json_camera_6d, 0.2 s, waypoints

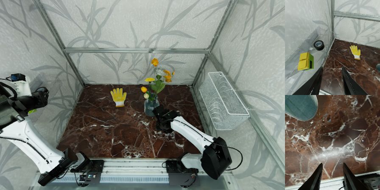R 144 232 809, 6 44 90, 97 19 -16, 49. L -481 7 548, -23 -27 94, 96 -21 18, 45. Camera 886, 0 -64 -77
{"right": {"position": [0.144, 0.232, 0.809], "rotation": [0.240, -0.879, 0.411, 0.969, 0.190, -0.159], "gripper": 0.049}, "left": {"position": [-0.481, 0.007, 0.548], "rotation": [-0.154, -0.940, -0.306, 0.960, -0.215, 0.177], "gripper": 0.045}}

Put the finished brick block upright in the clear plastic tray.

{"right": {"position": [0.145, 0.232, 0.810], "rotation": [0.240, -0.880, 0.410, 0.969, 0.190, -0.158], "gripper": 0.049}, "left": {"position": [-0.476, 0.009, 0.552], "rotation": [-0.166, -0.941, -0.296, 0.960, -0.222, 0.168], "gripper": 0.046}}
